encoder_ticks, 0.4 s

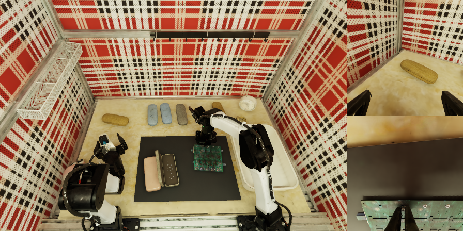R joints 27 128 101 -64 0 31, 375 -106 27, -2 -1 -100, -7 -100 1, 4. L joints -1 89 10 76 -26 -5, 349 369 137, 91 40 -7, 41 -91 8, 92. Camera -128 80 895, 64 -3 -77, -2 -100 1
2359,3504,3198,1319,2053,2404,4,2039,3065,2158,2911,1751,1988,92

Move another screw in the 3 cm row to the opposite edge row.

2360,3501,3193,1333,2053,2406,0,2039,3065,2158,2911,1751,1988,92
